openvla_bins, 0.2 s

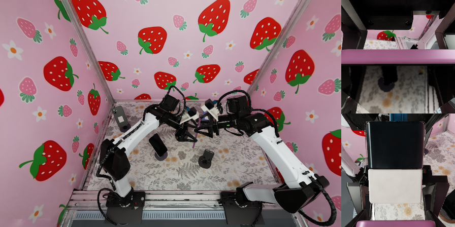R 127 54 636, -90 17 39, 25 -55 80, 71. L 118 94 668, 88 47 6, -24 55 -80, 95. Camera 888, 0 -63 -77

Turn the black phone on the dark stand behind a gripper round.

132 131 132 125 143 137 159 123 125 127 128 128 128 255
